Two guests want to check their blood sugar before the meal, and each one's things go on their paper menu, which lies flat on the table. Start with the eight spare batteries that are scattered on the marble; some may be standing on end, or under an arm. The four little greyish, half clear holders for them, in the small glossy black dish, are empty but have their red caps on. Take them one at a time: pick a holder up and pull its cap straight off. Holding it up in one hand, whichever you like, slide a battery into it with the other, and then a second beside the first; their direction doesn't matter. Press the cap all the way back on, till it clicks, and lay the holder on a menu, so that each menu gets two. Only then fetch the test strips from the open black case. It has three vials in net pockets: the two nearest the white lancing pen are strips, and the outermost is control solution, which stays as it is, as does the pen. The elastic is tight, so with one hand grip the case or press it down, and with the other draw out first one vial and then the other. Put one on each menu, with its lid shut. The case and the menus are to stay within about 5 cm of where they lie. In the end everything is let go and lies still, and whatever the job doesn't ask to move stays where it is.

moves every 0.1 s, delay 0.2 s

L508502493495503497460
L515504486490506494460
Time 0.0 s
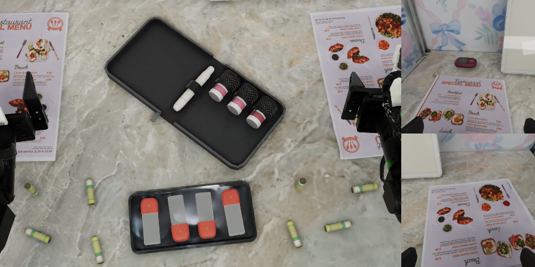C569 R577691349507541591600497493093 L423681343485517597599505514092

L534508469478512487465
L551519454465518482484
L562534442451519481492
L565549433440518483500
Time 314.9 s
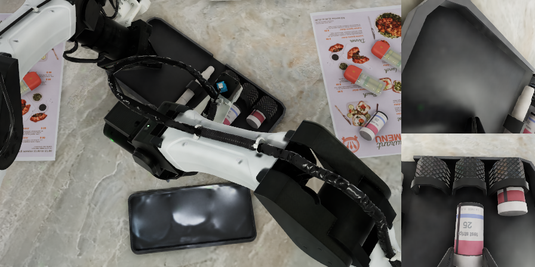C569 R511709335544572554579498439024 L483711365564577501576437487000

L440624444479500542500
L440624444479500542500
R499497499 L444616448480500539500
R499496499 L448608451482500537500
R499491499 L458588460486500530500
R499487500 L468567469489500523500
R499483500 L478546479493500516500
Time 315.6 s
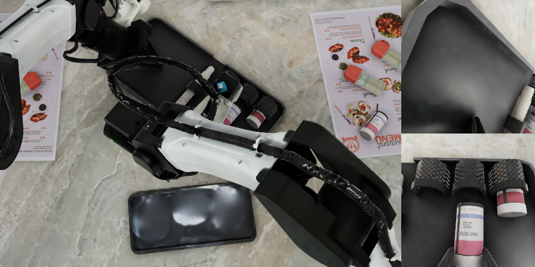C569 R512709335544571554579497439024 L483711365564577501576436487000

R498478501 L489529488496501509500
R496473502 L494508494498501505500
R495470503502500503490 L498489499500501501500
R495469503502500503490 L494471499
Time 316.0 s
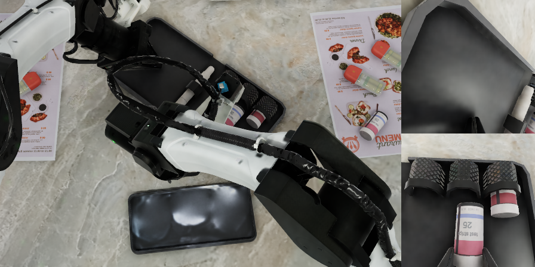C569 R513708334546571553579494439024 L483711365564577501576436487000

R496470502502500502490 L490454500501501500500
R496471502 L476443495
R497471501 L461437490
R495471501501499503490 L443440478502499501540
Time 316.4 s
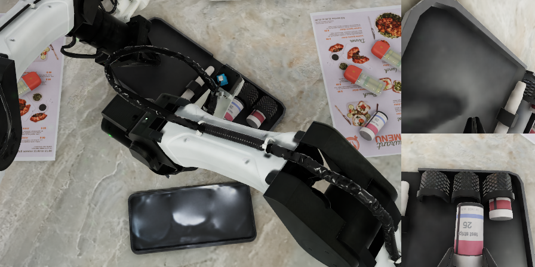C569 R512702335546571553579495439024 L482705365563577499577437487000

R494470501501499503490 L432448466500497503540
R479471501497492505490 L431464445496492509525
R465472500493484506490 L434476434493488515500
R441476498487471507490 L438484426491483521500
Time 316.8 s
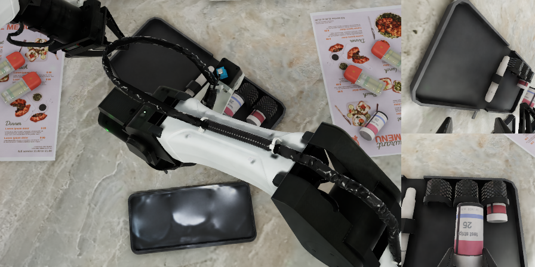C569 R511697335546571554579495439023 L462688358562578504578438492039

R423479495482460509490 L437487426491479525500
R411486494482450509490 L435490425490475528500
R406496494483444508490 L430493424489472529500
R405507494488440506490 L429495423489471529500
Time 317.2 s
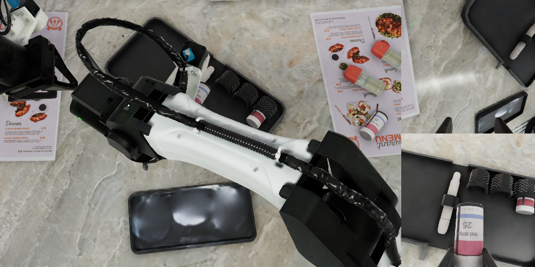C569 R493689335523579556594496466023 L445683334545589506588455512039

R402512495492437507490 L429496420488471529500
R400514496498436508490 L434496424488473528500
R398512496503435511490 L440496429487476526500
R397510497510435513490 L456499446489482520500
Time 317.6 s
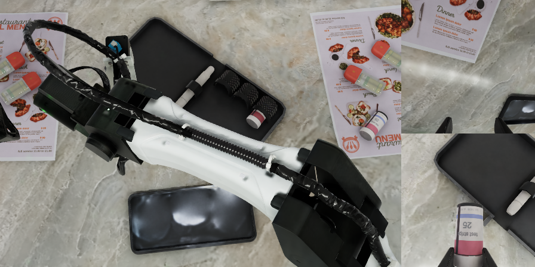C569 R470692333492586550598497520023 L425679311519598508589479541039

R397508496515436515490 L469501460490488515500
R409509497516444515490 L482502474493494510500
R420510497516452515490 L488502483495496506500
R441512497512466514490 L492502487496498505500
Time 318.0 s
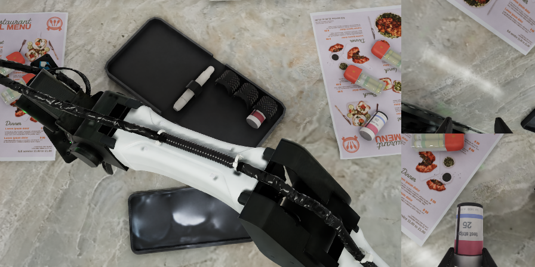C569 R446701333462583541572500569023 L416678300505600503584494554039

R457513498509477513490 L493501488497498504500
R468507498506485512490 L495501489497498504500
R475505498504489510490 L495501489497498503500
R479503497503492509490 L496501491498499503500
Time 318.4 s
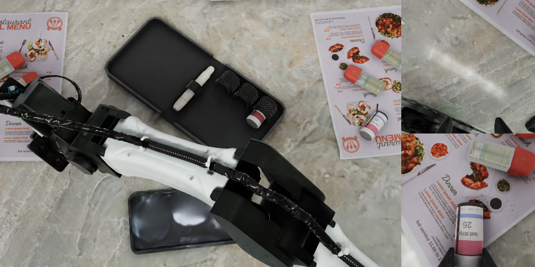C569 R437709333449578537555497583023 L415678299503600501583497555039

R482502497502493508490 L497501494
R483501496501493507490 L498501497
R484499496500494506490
R484500495500494506518
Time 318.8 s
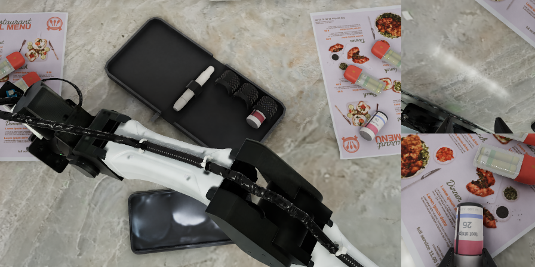C569 R435710333446576537553496584023 L414679296501600500583500556039

R484499495500494506518
R484499495500494506516
R486498496500495506500
R488495498501496505500
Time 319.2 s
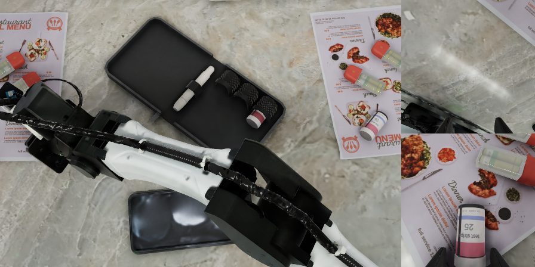C569 R434711332445575536552497585040 L414679296500600499583500556039

R491492499501497504500
R497487499
R503483498
R511468495
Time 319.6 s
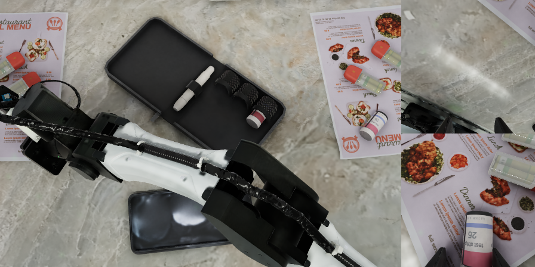C569 R431710332440573534549499587040 L414679296500600499583500556039

R518450491
R524428488
R525410488
R522418490
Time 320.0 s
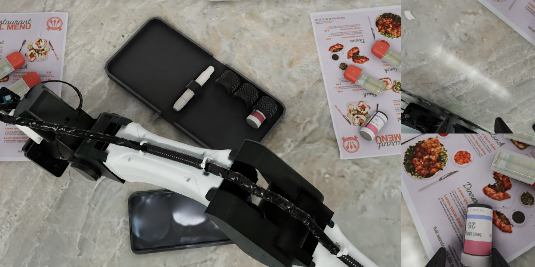C569 R435705329442574532548500588040 L414679296500600499583500556039

R521440490
R519473492499501496500
R516493493497501495500
R513496495498501496500
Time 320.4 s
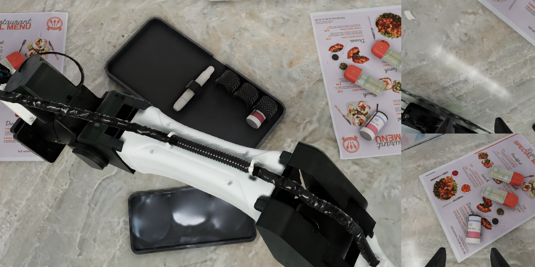C569 R437683328437570535548499588040 L414679296500600499583500556039

R510492497499502498500
R509491498
R509490498
R508490498
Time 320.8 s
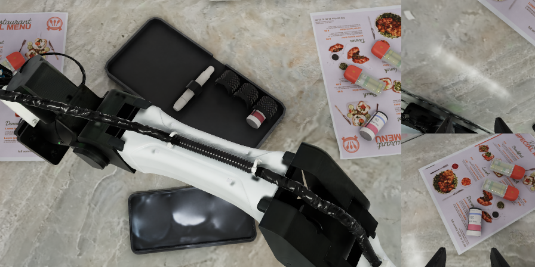C569 R438684327439572533548500588040 L414679296500600499583500556039

R506490499
R504492500
R502497501
R501502500
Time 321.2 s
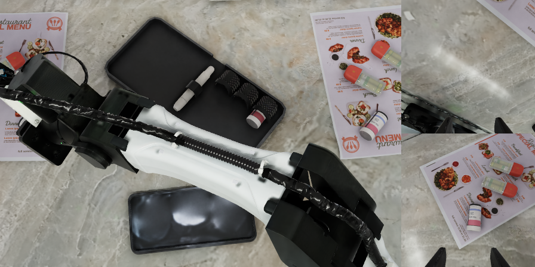C569 R440681327440572533548500588040 L414679297500600500583500556039

R501504500
R500503500
R500502501
hold
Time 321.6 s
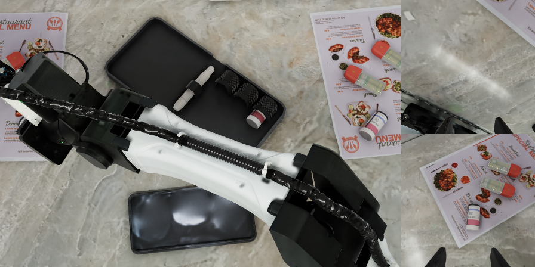C569 R440681326440573534549499587040 L414679297500600500583500556039

hold
hold
hold
hold
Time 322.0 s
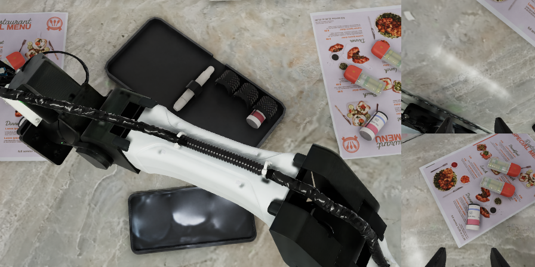C569 R440681326440573534549499587040 L414679297500600500583500556039

hold
hold
hold
hold
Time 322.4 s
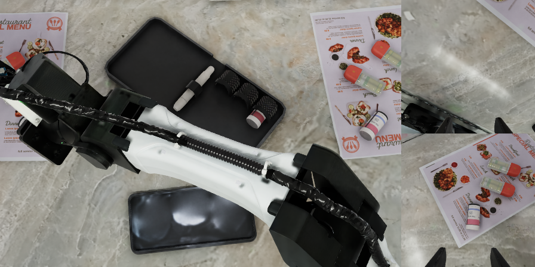C569 R440681326440573534549499587040 L414679297500600500583500556039

hold
hold
hold
hold
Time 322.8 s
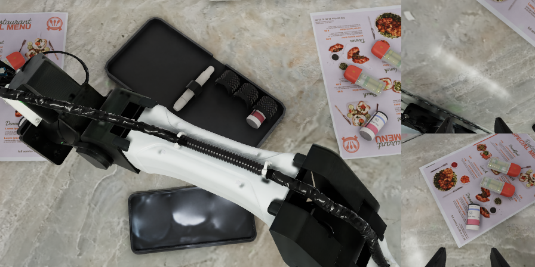C569 R440681326440573534549499587040 L414679297500600500583500556039

done
